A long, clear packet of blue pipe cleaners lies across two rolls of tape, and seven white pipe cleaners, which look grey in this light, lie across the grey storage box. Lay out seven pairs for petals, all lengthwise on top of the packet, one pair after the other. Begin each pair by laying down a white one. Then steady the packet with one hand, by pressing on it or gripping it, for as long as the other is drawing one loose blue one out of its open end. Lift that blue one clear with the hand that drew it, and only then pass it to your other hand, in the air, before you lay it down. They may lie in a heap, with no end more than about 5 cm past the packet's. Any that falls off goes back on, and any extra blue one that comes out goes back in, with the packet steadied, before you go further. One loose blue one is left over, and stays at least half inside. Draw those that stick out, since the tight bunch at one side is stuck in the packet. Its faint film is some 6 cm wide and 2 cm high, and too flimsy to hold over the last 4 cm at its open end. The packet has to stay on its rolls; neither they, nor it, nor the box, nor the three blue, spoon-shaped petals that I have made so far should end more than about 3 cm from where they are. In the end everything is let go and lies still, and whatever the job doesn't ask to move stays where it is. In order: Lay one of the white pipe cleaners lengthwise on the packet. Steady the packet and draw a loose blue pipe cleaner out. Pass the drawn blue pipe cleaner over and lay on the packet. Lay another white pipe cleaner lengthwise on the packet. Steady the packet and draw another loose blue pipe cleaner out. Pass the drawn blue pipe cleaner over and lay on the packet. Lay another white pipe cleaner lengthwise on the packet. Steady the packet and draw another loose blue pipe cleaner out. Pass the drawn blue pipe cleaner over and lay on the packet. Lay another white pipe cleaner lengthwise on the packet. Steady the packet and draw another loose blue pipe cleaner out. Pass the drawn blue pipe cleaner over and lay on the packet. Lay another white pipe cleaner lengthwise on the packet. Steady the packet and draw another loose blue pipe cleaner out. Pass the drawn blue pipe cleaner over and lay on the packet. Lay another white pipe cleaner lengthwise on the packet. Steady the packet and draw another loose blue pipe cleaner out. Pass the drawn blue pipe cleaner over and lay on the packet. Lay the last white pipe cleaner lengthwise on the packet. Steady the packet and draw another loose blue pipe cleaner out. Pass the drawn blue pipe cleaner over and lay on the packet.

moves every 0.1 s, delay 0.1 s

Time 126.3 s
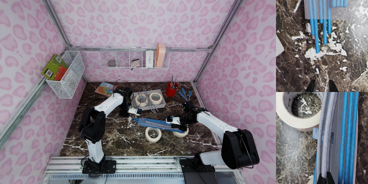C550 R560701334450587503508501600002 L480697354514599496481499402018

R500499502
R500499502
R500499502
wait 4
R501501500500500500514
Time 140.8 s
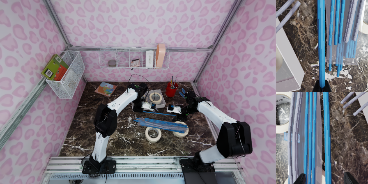C550 R563692348451587508518501598047 L506690359517599496484499401003

L515507496
L511507498
L510506499500500502498
L510507499
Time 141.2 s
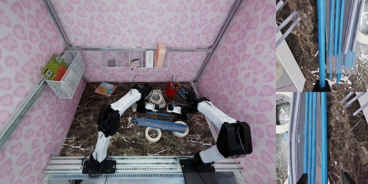C550 R563692348451587508518501598045 L510690358517599496483499401003

L511507498
L511507498
L508507499
L505507500
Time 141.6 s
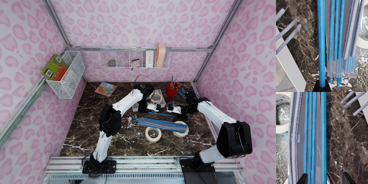C550 R563692348451587508518501598045 L513690357517599496482499402003

L502507500
L502507500
L502507500
L502507500
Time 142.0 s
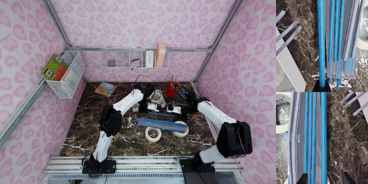C550 R563692348451587508518501598045 L513690357516599496482499402003

L502506500
L501504501
L501501501
hold
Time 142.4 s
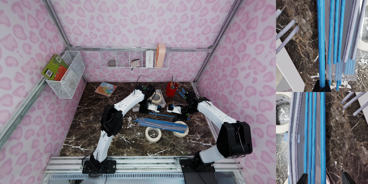C550 R563692348451587508518501598045 L513691357514599496483498402003

hold
hold
hold
R500501500500500500460
R500500500500500500460
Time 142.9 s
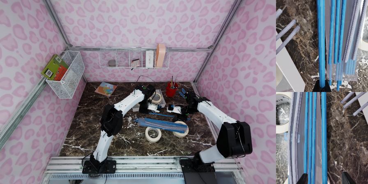C550 R563692348451587508518501598023 L513691357514599496483499401003

R500500500500500500478
hold
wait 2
L500500500501501499516
L500500500501500499516
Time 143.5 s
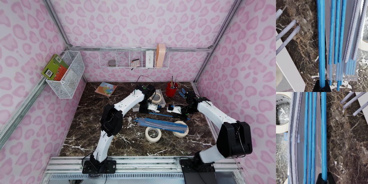C550 R563692348451587508518501598004 L513691357514599496483499402006

L500500500500500499512
L499500498
L499499497
L498499497
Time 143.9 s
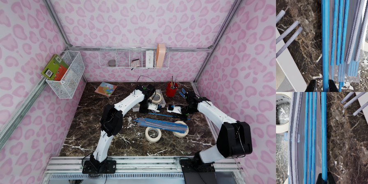C550 R563692348451587508518501598004 L514692358515599497483500402018

R499502497 L484500499
R499504495 L469501501
R499506492 L458497504
R499506492 L468490509503501498500
R499506491 L469490508504502497500
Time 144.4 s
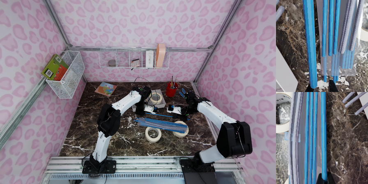C550 R563693348451587507517502598004 L505695356512599493484495401018

R498505490 L468496503504503498500
R498507487 L460501497503503499500
R498505489 L470498501503502498500
R497506491 L473496504504501497500
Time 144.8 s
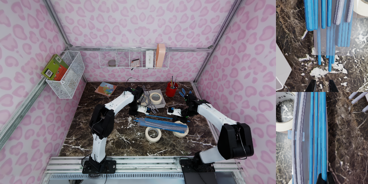C550 R563695344451587507517502598004 L492696354512599493484495401018

R498506493 L477497503505502497500
R498507493 L475500499503502498500
R498506494 L477499500503502498500
R498505494 L482497503503502498500
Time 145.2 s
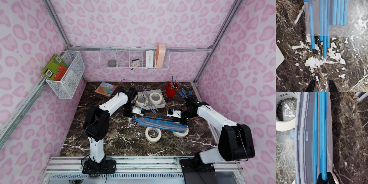C550 R563697343451587507518502598004 L484698354513599494483496401018

R498504494 L486497502503502498500
R499503495 L490496502503502498500
R499505496 L493495502503501498500
R499507496 L496494503
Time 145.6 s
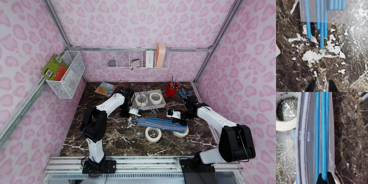C550 R562698342451587508518501598004 L481699353513599495482497402018

R499509495 L498494503
R499510496 L498494502
R499509496 L497494502
R499507497 L498494501
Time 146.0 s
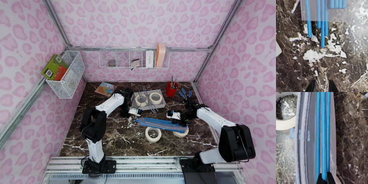C550 R562700342451587508518501598004 L481698354514599496482498402018

R499505497 L499497501
R499504497
R499504496
R499504495
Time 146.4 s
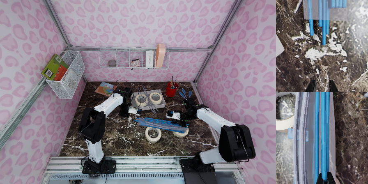C550 R562701342451587508518500598004 L480697354515599497482500402018

R500503496
hold
hold
hold
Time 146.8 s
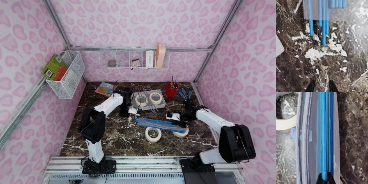C550 R562701341451587508518501598004 L480697354515599497482500402018

hold
hold
hold
R501500500500500500514
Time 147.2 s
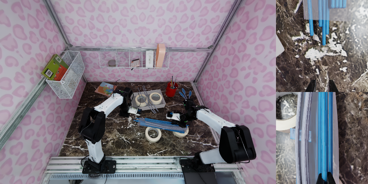C550 R562701341451587509518501598004 L480697354515599497482500402018

R500500500500500500510
R500500500500500500507
hold
hold
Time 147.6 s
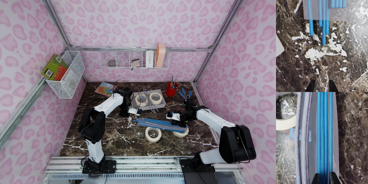C550 R562701341451587509518501598014 L480697354515599497482500402018

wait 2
R495483506500505500500
R489466512500511500500
R480467523500515500500
R474476533501518500500
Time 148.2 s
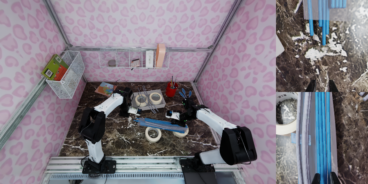C550 R560697343452587511522500598014 L480697354515599497482500402018

R476492531498519500500
R475501535498521500500
R474501541499522500500
R473498543501521500500
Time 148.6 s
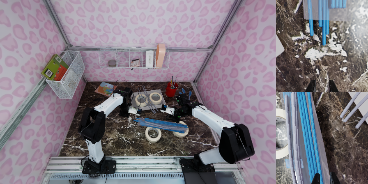C550 R550694350455588516539503592014 L480697354515599497482500402018

R472496546503521501506
R472496547503522501506
R473497545503521501500
R472497545503521501500
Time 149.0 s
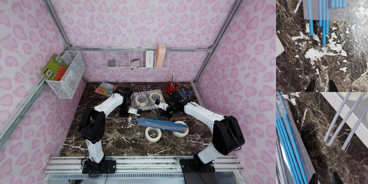C550 R541695360459588524554503584019 L480697354515599497482500402018

R472497545503521500500
R473497543503520500500
R472498544503520501500
R474499542503520501500
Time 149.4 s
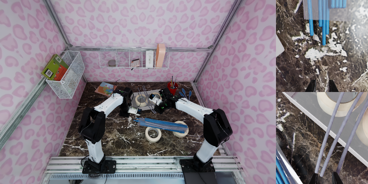C550 R532695370464588530568502574019 L480697354515599497482500402018

R475500541503520501500
R482499531503515500500
R485499527502513500500
R488499524502512500500
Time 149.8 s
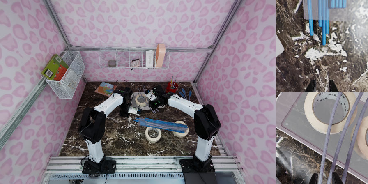C550 R525695377468588535577502564019 L480697354515599497482500402018

R488500524502511500500
R489503519501509499500
R490503517501508499500
R492502516501507499500
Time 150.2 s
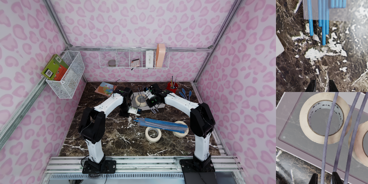C550 R521695382471588538582502557019 L480697354515599497482500402018

R493502515501506499500
R493502514501506499500
R492503514502505499500
R493503512502504499500
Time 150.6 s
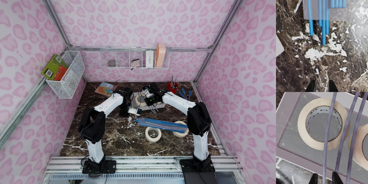C550 R519695385473588539585502553019 L480697354515599497482500402018

R495503511502503499500
R497502510501503500500
R498502509
R498502509
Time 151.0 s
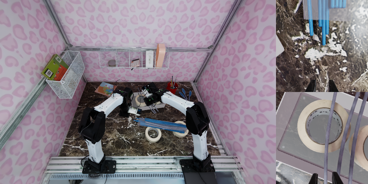C550 R518695385474588540586502551019 L480697354515599497482500402018

R498502509
R498502508
R499501505
R500499503
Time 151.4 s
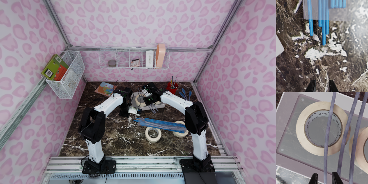C550 R518696387475588540586501550019 L480697354515599497482500402018

R499498503
R499498502
R499498502
hold
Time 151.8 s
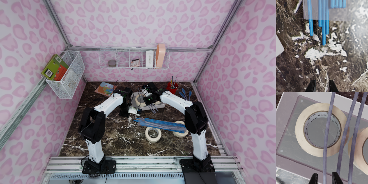C550 R518696387475588541587501550019 L480697354515599497482499402018

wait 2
R500512500
R500524500
R501532499
R502536496
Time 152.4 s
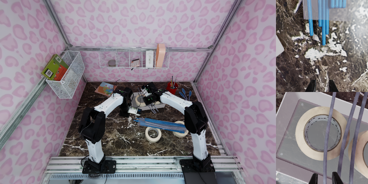C550 R517697388474587543587501550019 L480697354515599497482499402018

R502529497
R501520498
R501512498
R502509497
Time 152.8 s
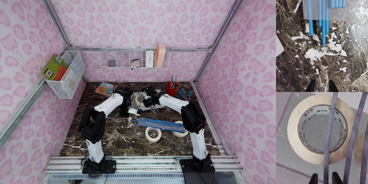C550 R517705388474587542587501550019 L480697354515599497482499402018

R503509495
R504509494
R504510494
R504508495
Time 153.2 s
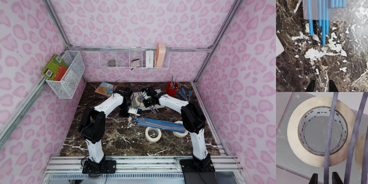C550 R517705388474587542587501550019 L480697354515599497482499402018

R502504497499499499481
R501502498500499499481
R501501499500499499495
hold
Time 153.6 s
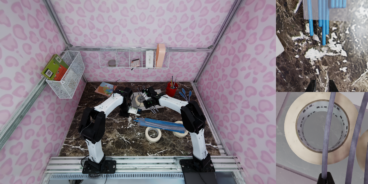C550 R518707388475587542587501550002 L480697354515599497482499402018

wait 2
R500490499500498500499
R500480499500496500499
R504463493500489500499
R508446488500482500499
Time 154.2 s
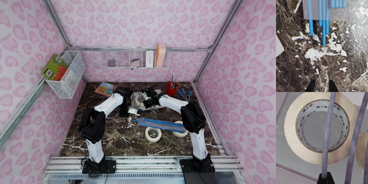C550 R518707387475588541586500552002 L480697354515599497482499402018

R514448477501480502499
R520453472502480504499
R523467465502481504499
R514482472500485503499
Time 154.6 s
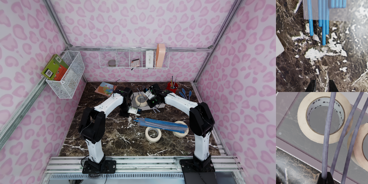C550 R524696381470588536576499565002 L480697354515599497482499402018

R513488473500485503499
R515489471501484503499
R521487465502482504499
R513482477504486505499
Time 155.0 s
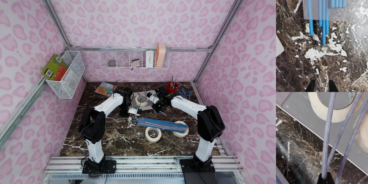C550 R532697371468590529567500574002 L480697354515599497482499402018

R511481478504485506499
R513485475503484505499
R519488466502482505499
R513486475502486504499
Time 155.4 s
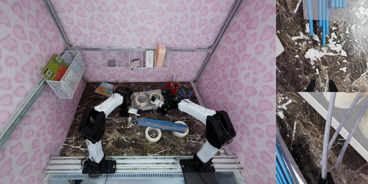C550 R539696363463589525557500582002 L480697354515599497482499402018

R512486473502485505499
R514489469502484505499
R521492461500482504499
R515490471501486504499
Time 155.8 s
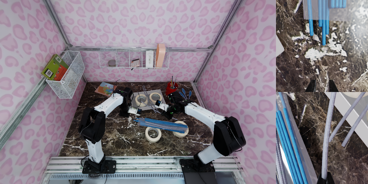C550 R546695355460589521547500588002 L480697354515599497482499402018

R512489471501485504499
R514492466500483504499
R519493462499483504499
R515492468499486504499
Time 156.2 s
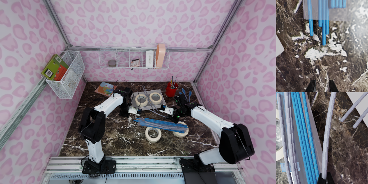C550 R555695346457589517534499594002 L480697354515599497482499402018

R509496471499485505499
R505500474499484505499
R505503475499485505499
R504501479500487505499
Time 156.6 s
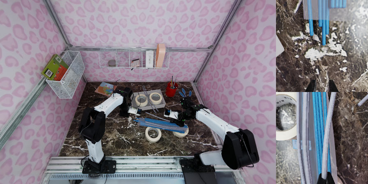C550 R559696341456589512524499597002 L480697354515599497482499402018

R501498482500489505499
R498497486500491505499
R497499489500492505499
R496500490499494505499
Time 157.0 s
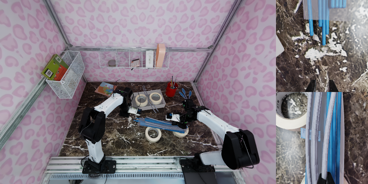C550 R561699338455589508515499599002 L480697354515599497482499402018

R496502491499495505499
R496503493499495505499
R495502494499496505499
R495499496499497505499
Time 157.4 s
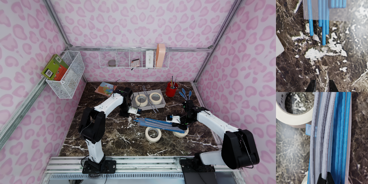C550 R562701336454589506511499599002 L480697354515599497482499402018

R494496496499498505499
R494495497499499505499
R495495496498499505499
R495495496498499505499
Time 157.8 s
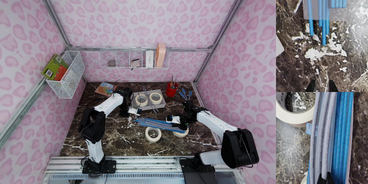C550 R562701336454589506509498600002 L480697354515599497482499402018

R496496496498500504499
R496497496498500503499
R498498497
R499498498
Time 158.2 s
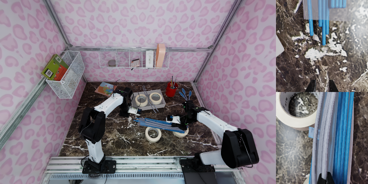C550 R561701335450587504508500600002 L480697354515599497482499402018

hold
hold
hold
R501499502
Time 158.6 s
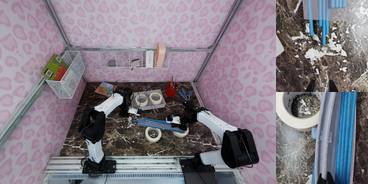C550 R561701335450587503509501600002 L480697354515599497482499402018

R501499502
R500499502
R500499502
hold
R500499502
R500499502501500499514
R500499502501500499513
R500499502501500499509
R501500502
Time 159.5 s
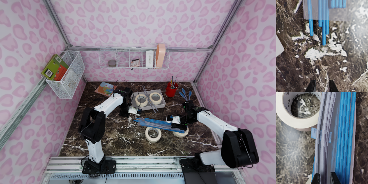C550 R561700335450587503509501600014 L480697354515599497482499402018

hold
hold
R501498501500502499500 L503502499
R501496502500503500500 L507505498
R501494504500504500500 L510507498
